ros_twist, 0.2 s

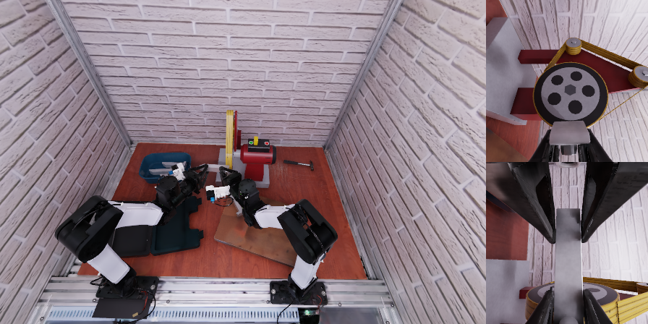R 391 -7 203, 80 59 -3, 5 -1 100, 27. L 398 63 203, 83 -55 -3, 2 -2 100, 27. Camera -132 -80 887, 65 -1 -76, 2 -100 3

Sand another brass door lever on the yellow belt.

right_twist: {linear: {x: 0.000, y: -0.026, z: 0.022}, angular: {x: -0.02, y: -0.07, z: 0.10}}
right_gripper: {position: 0.000}
left_twist: {linear: {x: -0.003, y: -0.025, z: 0.020}, angular: {x: 0.00, y: -0.08, z: 0.05}}
left_gripper: {position: 0.025}
